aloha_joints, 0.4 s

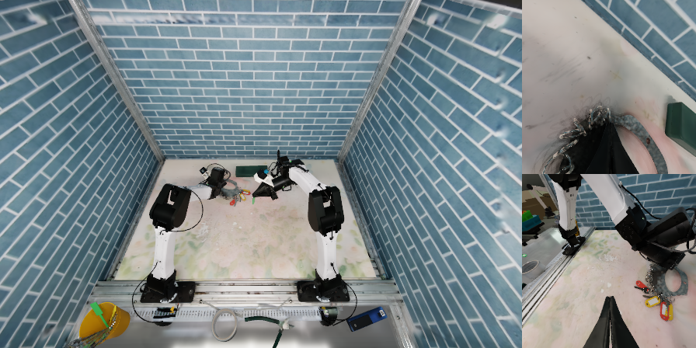R joints 17 121 101 -68 -68 -81, 347 -34 186, -26 89 -36, 96 24 -11, 2. L joints -18 129 80 4 -24 -52, 543 194 24, 74 19 -64, 52 -77 37, 1. Camera -131 -50 894, 65 -1 -76, -1 -100 1
[-0.321, 2.248, 1.391, 0.068, -0.424, -0.901, 0.02, 0.299, 2.116, 1.769, -1.193, -1.192, -1.421, 0.02]

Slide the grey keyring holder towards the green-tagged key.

[-0.359, 2.339, 1.631, -0.263, -0.570, -0.837, 0.00, 0.299, 2.116, 1.769, -1.193, -1.192, -1.421, 0.00]
